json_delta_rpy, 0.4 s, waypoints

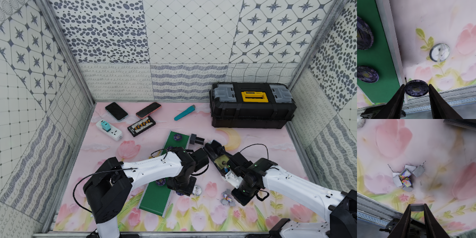R 158 -196 60, 0 0 -100, 64 -76 0, 22. L 186 46 72, -1 1 -100, -36 -93 -1, 43. Camera -111 59 887, 64 0 -77, 0 -100 0

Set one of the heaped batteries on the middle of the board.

{"right": {"position": {"x": -0.5, "y": -16.5, "z": 2.2}, "rotation": {"roll": 0.0, "pitch": 0.0, "yaw": 0.4}, "grip": 0.20}, "left": {"position": {"x": 17.7, "y": -60.8, "z": -3.2}, "rotation": {"roll": 0.0, "pitch": -0.2, "yaw": 1.0}, "grip": 0.37}}
